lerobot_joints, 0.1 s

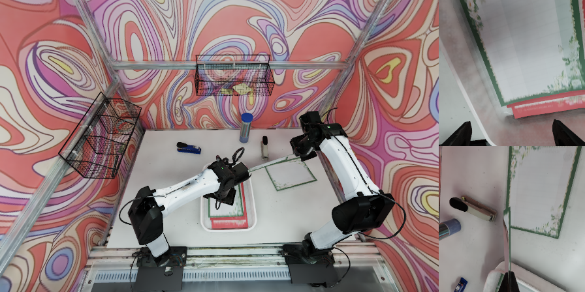R joints 6 93 98 -74 3 77, 357 -279 242, 37 -2 -93, -89 -31 -35, 1. L joints -56 97 83 -75 -11 -40, 198 66 144, 17 9 -98, -26 -96 -13, 76. Camera -123 64 882, 64 0 -77, -1 -100 0
{"right_j1.pos": 5.9, "right_j2.pos": 92.7, "right_j3.pos": 97.7, "right_j4.pos": -74.1, "right_j5.pos": 3.1, "right_j6.pos": 77.1, "right_grip.pos": 1, "left_j1.pos": -56.0, "left_j2.pos": 96.5, "left_j3.pos": 82.6, "left_j4.pos": -74.9, "left_j5.pos": -11.2, "left_j6.pos": -40.0, "left_grip.pos": 83}

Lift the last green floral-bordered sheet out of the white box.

{"right_j1.pos": -0.8, "right_j2.pos": 95.5, "right_j3.pos": 99.7, "right_j4.pos": -76.4, "right_j5.pos": -1.0, "right_j6.pos": 71.4, "right_grip.pos": 0, "left_j1.pos": -53.2, "left_j2.pos": 95.5, "left_j3.pos": 76.7, "left_j4.pos": -71.6, "left_j5.pos": -3.1, "left_j6.pos": -50.0, "left_grip.pos": 88}
